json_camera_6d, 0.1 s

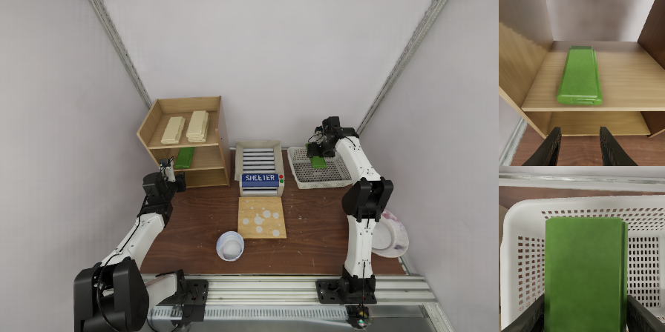R 339 -59 860, 0 22 97, 100 -2 0, 70. L -315 37 744, -5 -49 87, 100 -6 3, 42. Camera 795, -1 -64 -77
{"right": {"position": [0.339, -0.059, 0.860], "rotation": [-0.024, -0.974, 0.224, 1.000, -0.024, 0.004], "gripper": 0.070}, "left": {"position": [-0.315, 0.037, 0.744], "rotation": [-0.035, -0.871, -0.491, 0.998, -0.056, 0.028], "gripper": 0.042}}

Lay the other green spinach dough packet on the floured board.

{"right": {"position": [0.315, -0.044, 0.833], "rotation": [-0.026, -0.969, 0.247, 1.000, -0.025, 0.005], "gripper": 0.063}, "left": {"position": [-0.315, 0.037, 0.744], "rotation": [-0.034, -0.871, -0.491, 0.998, -0.055, 0.029], "gripper": 0.041}}
